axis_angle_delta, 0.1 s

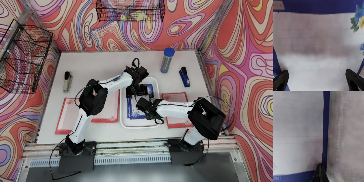R 195 -145 22, 32 -16 -93, 7 -98 20, 0. L 317 -46 31, 0 -19 -98, 4 -98 19, 91. Camera -128 -10 900, 49 -3 -87, -3 -100 1

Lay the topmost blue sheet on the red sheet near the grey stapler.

right position: -0.1 0.1 -1.0; rotation: 0.89 0.45 -0.10 1.0
left position: 0.0 -1.7 -0.9; rotation: 0.32 0.81 -0.49 0.4; gripper: 9.1
